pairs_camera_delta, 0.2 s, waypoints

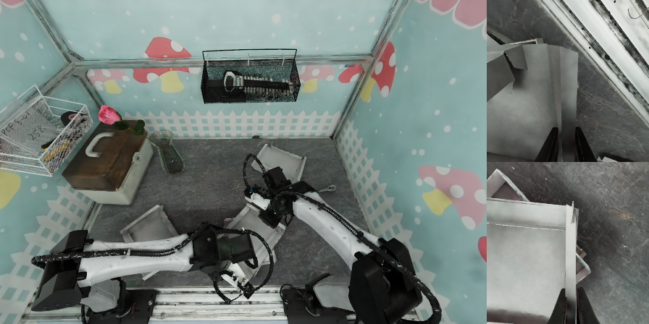R 81 195 729, -24 47 85, 57 -64 52, 9. L -51 323 643, 12 52 84, -69 65 -31, 14. Camera 796, 0 -62 -78

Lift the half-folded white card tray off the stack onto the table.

R: position x=+0 y=-9 z=-12 rotation rx=+0.4 ry=-0.6 rz=-0.3 grip=-4 | L: position x=-3 y=-8 z=-11 rotation rx=+0.2 ry=-0.2 rz=+0.7 grip=-4
